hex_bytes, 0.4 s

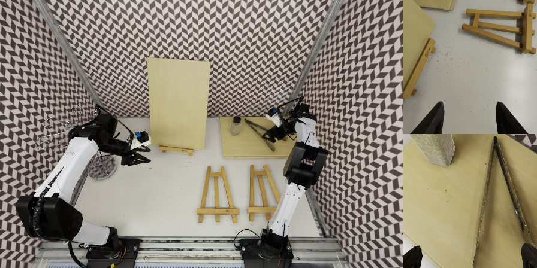R 353 750 620, -40 79 47, 78 2 63, 92. L -225 627 402, 74 66 12, 17 0 -99, 45. Camera 881, -1 78 63, 100 1 0

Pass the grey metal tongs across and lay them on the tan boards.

8037CE7C47F9810816002800800800800800800834
